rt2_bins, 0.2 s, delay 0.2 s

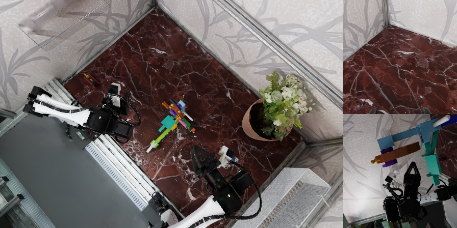R 269 -182 356, 19 97 -14, -27 -9 -96, 46. L 238 194 269, 81 46 -37, 50 -86 3, 39. Camera 179 -152 1166, 15 15 -98, 71 -70 0

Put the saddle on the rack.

0 128 128 128 128 128 128 131 126 140 122 125 129 137 153
